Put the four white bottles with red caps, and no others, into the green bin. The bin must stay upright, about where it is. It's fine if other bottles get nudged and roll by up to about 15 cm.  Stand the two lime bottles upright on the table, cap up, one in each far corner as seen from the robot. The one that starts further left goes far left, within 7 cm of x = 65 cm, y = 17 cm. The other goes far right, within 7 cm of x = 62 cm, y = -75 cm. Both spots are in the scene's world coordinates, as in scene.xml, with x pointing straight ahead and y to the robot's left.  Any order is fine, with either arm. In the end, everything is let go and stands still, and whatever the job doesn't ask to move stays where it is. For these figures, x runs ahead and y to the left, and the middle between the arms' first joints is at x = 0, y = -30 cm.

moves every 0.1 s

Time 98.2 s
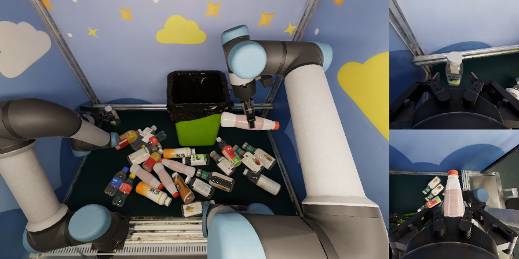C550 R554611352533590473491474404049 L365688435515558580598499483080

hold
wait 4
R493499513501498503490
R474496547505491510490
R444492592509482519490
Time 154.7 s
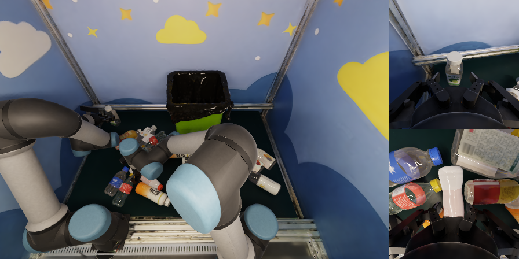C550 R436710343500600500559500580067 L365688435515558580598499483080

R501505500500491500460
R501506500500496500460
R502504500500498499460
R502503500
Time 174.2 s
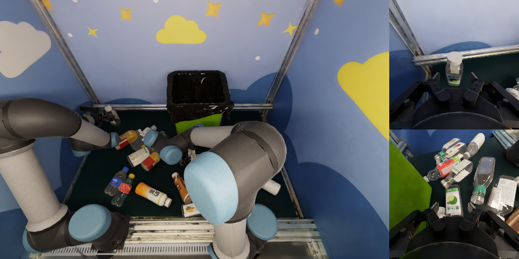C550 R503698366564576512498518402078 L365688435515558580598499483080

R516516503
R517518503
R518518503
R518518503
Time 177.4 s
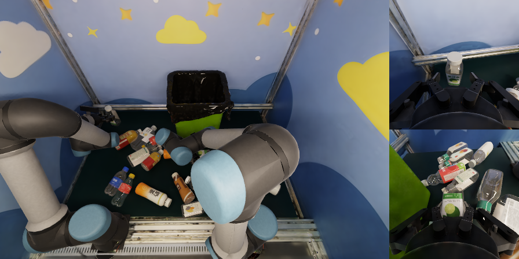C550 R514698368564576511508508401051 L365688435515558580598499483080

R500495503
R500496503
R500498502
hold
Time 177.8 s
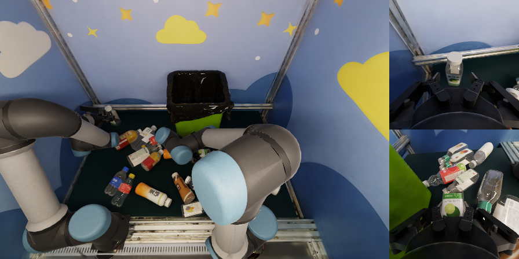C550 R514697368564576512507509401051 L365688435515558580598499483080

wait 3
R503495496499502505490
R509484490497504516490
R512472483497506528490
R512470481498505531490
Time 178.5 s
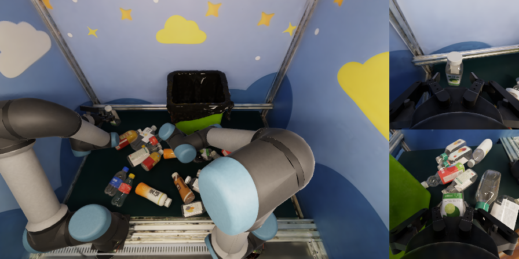C550 R516693367555583509504508400051 L365688435515558580598499483080

R509476484499504525490
R505484489500502517490
R502492493500501509490
R501497495500500504490
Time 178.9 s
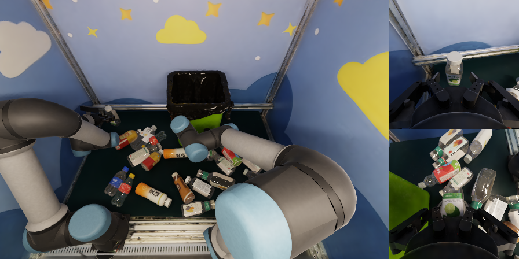C550 R518688365541591507500508400051 L365688435515558580598499483080

R500500496
R500501497
R500502497
R500502498
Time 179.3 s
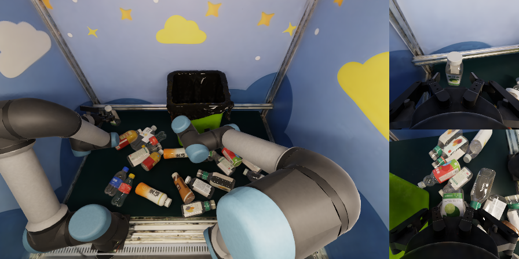C550 R518688364540592507500508400051 L365688435515558580598499483080

hold
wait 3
R505500504501503501490
R519499512506510504490
R540496523513520508490
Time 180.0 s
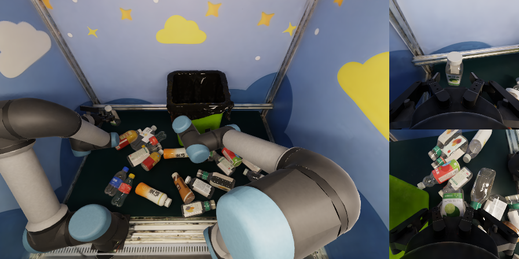C550 R519689365539592507497509400051 L365688435515558580598499483080

R564493533521531512490
R587488539529540515490
R606483539535546515490
R616479532539549514490
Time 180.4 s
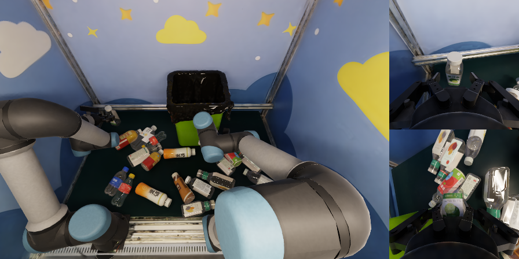C550 R537686373532593516466527410051 L365688435515558580598499483080

R616476522539547511490
R605476512535542508490
R582479504528532505490
R555485501519521503490
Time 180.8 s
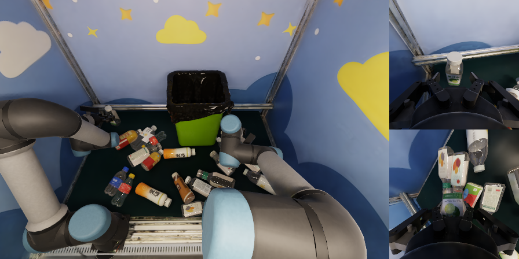C550 R562681378533589532436546438051 L365688435515558580598499483080

R532491499511513501490
R517495499506507501490
R508497500503503500490
R504498500
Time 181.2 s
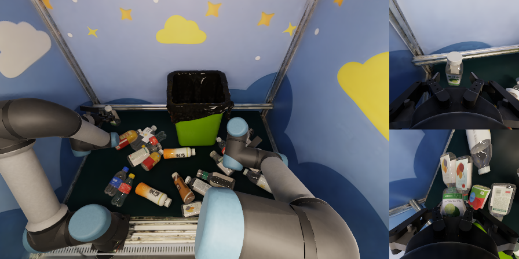C550 R568680377535587535431550447051 L365688435515558580598499483080

R502499500
hold
hold
hold
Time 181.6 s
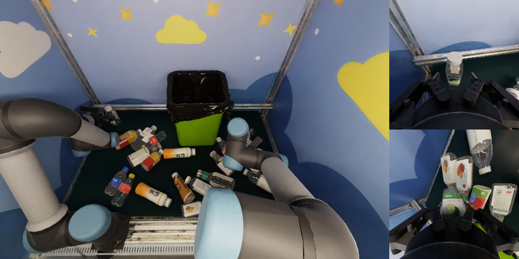C550 R568679377536586536431550448051 L365688435515558580598499483080

hold
R500500504501501501490
R503500516504504503490
R507500534509509507490
R513500557515515512490
R520502578520520516490
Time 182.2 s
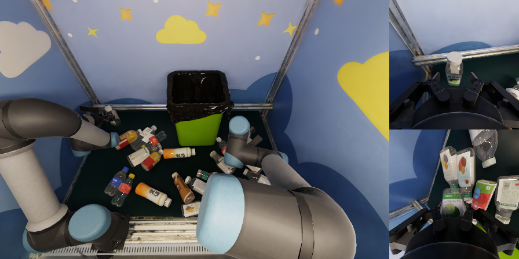C550 R570680384534586539426550455051 L365688435515558580598499483080

R528506596525524520490
R535513608529527524490
R542520615531529527490
R547529615532529529490
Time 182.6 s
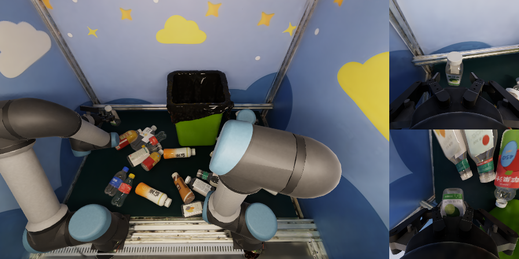C550 R577682408528581551410541483051 L365688435515558580598499483080

R550536610532529530490
R551542600531527529490
R548545586529524528490
R544545570525520525490
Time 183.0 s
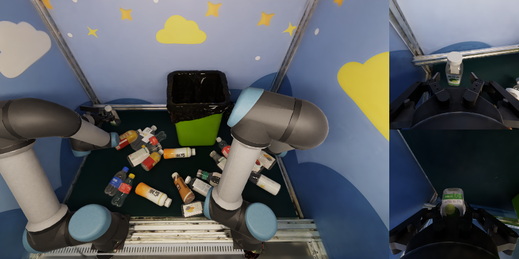C550 R589691433522572565403519513051 L365688435515558580598499483080

R536541554521516521490
R527532538515511515490
R518522524510507510490
R510513514506504506490
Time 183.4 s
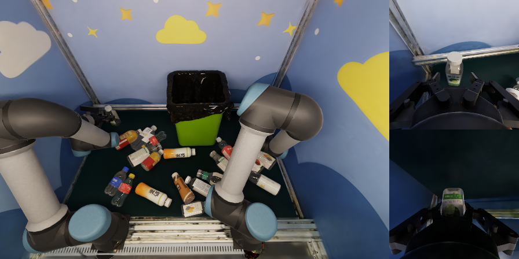C550 R596699443520565573403502524051 L365688435515558580598499483080

R506507508503502503490
R503504505
R502502503
R501501502
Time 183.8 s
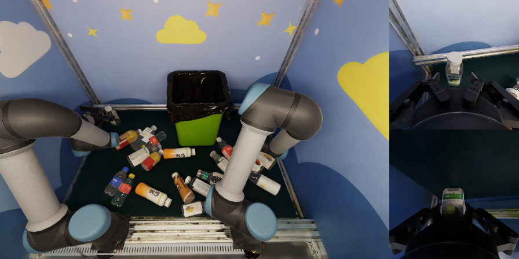C550 R597700444520564574403500526051 L365688435515558580598499483080

R501501502
hold
R500506501
R500512500
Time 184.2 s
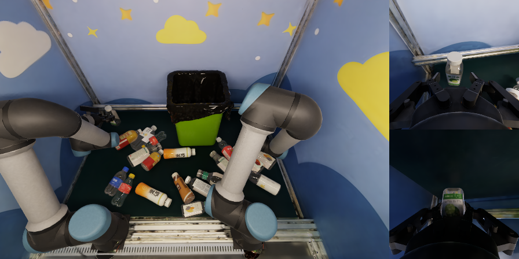C550 R597701444520564574403500526051 L365688435515558580598499483080

R500514500
R499514499
R499512499
R499510499
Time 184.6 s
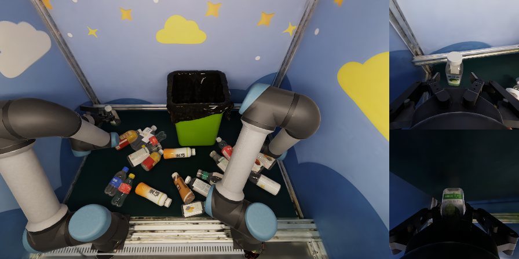C550 R597704444520564574403500526051 L365688435515558580598499483080

R499507499500500500529
R499505499500500500529
R499503500500500500529
R500501500500500500529
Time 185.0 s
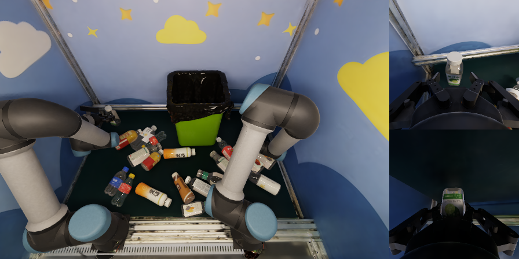C550 R597706444520564574403500526060 L365688435515558580598499483080

R500500500500500500528
R499500499500500500513
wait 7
R499495497
R498490494
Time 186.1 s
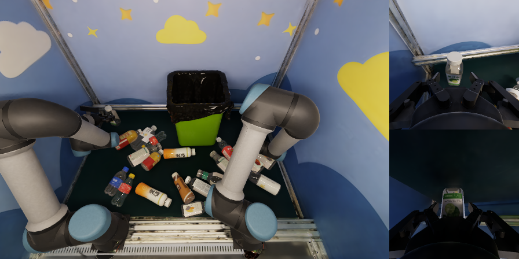C550 R597706444520564574403500526080 L365688435515558580598499483080

R497485490
R497482488
R497480486
R497480486
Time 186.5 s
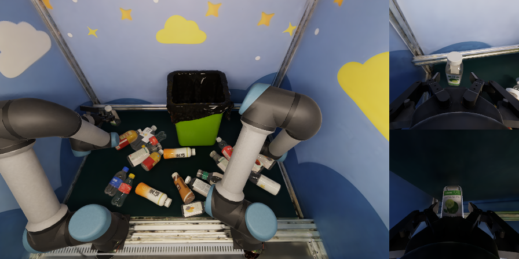C550 R596702441520564574403500526080 L365688435515558580598499483080

R497480486
R498480486
R498479485
R498479485
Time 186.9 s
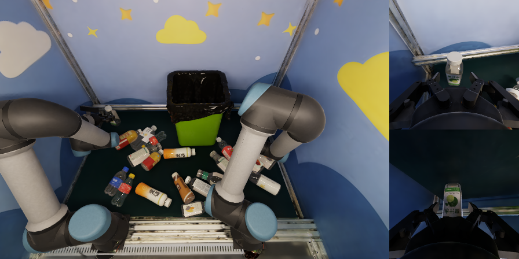C550 R595697438520564574403500526080 L365688435515558580598499483080

R498484489
R499489492
R500494496
R501497498
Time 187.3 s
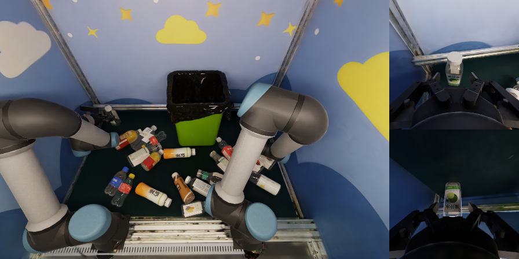C550 R594694436520564574403500526080 L365688435515558580598499483080

R501498499
hold
hold
hold
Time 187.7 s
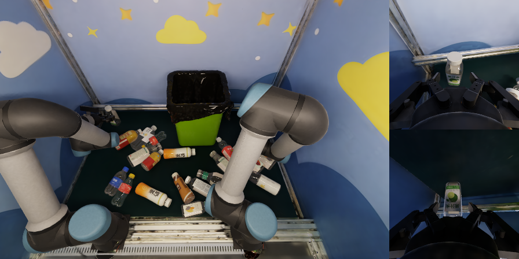C550 R594694435520564574403500526080 L365688435515558580598499483080

hold
hold
hold
hold
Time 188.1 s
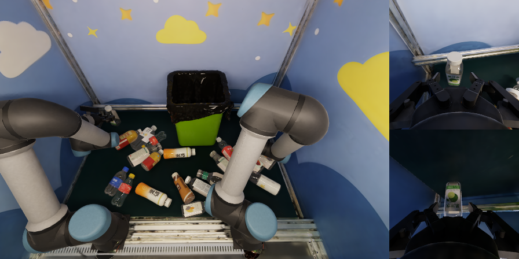C550 R595694435520564574403500526080 L365688435515558580598499483080

hold
hold
hold
hold
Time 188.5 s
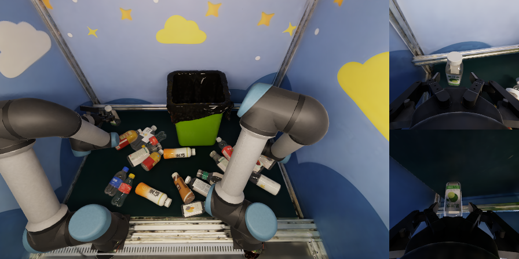C550 R595694435520564574403500526080 L365688435515558580598499483080

done
